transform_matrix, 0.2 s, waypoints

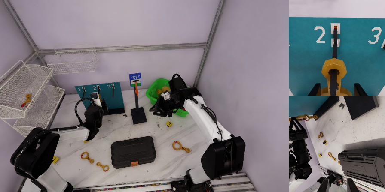R 309 -140 253, 23 68 -70, -26 -65 -72, 24. L 465 173 195, 99 7 -12, 7 -100 0, 41. Camera -126 -65 822, 69 -5 -72, -8 -100 -1
right matrix: 0.937 -0.260 0.233 0.309 -0.348 -0.647 0.679 -0.140 -0.026 -0.717 -0.697 0.253; gripper: 0.024
left matrix: 0.120 0.068 0.990 0.465 0.013 -0.998 0.067 0.173 0.993 0.005 -0.121 0.195; gripper: 0.041

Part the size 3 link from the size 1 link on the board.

right matrix: 0.938 -0.258 0.233 0.309 -0.347 -0.647 0.679 -0.140 -0.025 -0.717 -0.696 0.253; gripper: 0.023
left matrix: 0.114 0.073 0.991 0.469 0.007 -0.997 0.073 0.178 0.993 -0.002 -0.114 0.197; gripper: 0.042
